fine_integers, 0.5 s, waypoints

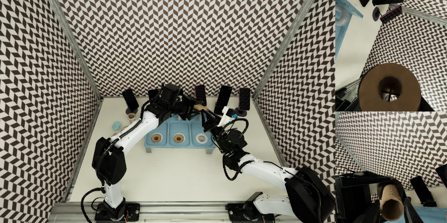R 357 -102 303, 88 41 22, 46 -69 -55, 29. L 383 -76 305, 29 -89 -35, 41 -21 89, 55. Camera -117 67 892, 63 1 -78, 0 -100 -1
35748,-10233,30299,-15854,1315,-17211,2917,38301,-7557,30501,18287,6078,-36,5456

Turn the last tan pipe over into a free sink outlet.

35748,-10433,30299,-15833,1348,-17266,974,38343,-7616,30526,18278,6061,-17,1033
